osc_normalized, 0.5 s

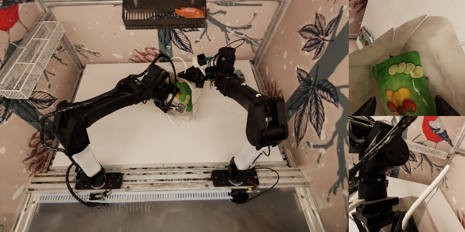R 349 -71 307, -3 100 -2, 97 3 24, 2. L 312 -48 188, 31 -58 -76, -59 51 -63, 74. Camera -182 -43 855, 52 0 -85, -2 -100 -2

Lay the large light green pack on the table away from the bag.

[-0.002, 0.000, 0.001, 0.000, 0.000, 0.000, 0.99, 0.122, -0.074, -0.252, -0.007, -0.005, 0.012, -0.61]
